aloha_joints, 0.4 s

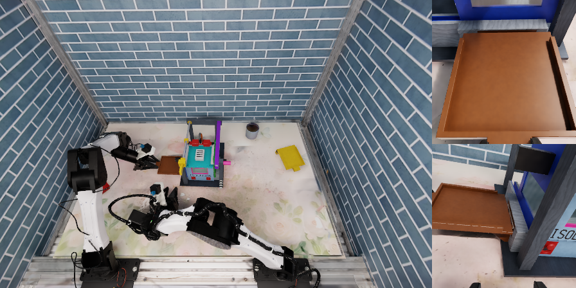R joints 76 139 95 -21 78 52, 282 116 68, 97 -18 -19, -13 -97 22, 39. L joints 6 138 104 -70 57 107, 426 210 50, -4 -85 -53, -100 5 0, 30. Camera -120 -86 875, 63 1 -78, 0 -100 -2
[0.107, 2.407, 1.817, -1.225, 0.998, 1.861, 0.31, 1.323, 2.419, 1.657, -0.370, 1.368, 0.904, 0.41]

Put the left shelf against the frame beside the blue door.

[0.105, 2.403, 1.815, -1.233, 1.014, 1.865, 0.45, 1.323, 2.419, 1.657, -0.370, 1.368, 0.904, 0.42]
